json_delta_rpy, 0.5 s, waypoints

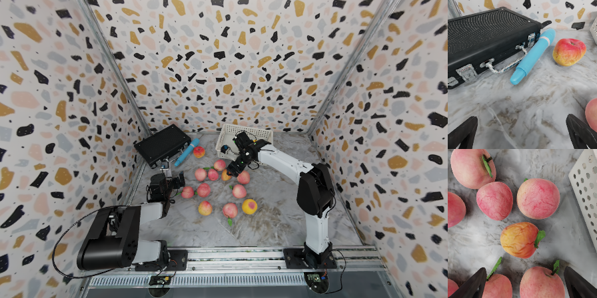R 383 2 107, 17 38 -91, 84 -54 -7, 84. L 365 316 81, 91 2 -42, 5 -100 5, 94. Camera -57 65 790, 64 -2 -77, -1 -100 2

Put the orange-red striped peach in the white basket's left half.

{"right": {"position": {"x": 4.1, "y": 26.0, "z": -78.4}, "rotation": {"roll": 1.4, "pitch": -0.5, "yaw": -0.1}}, "left": {"position": {"x": 0.1, "y": 0.0, "z": 0.1}}}
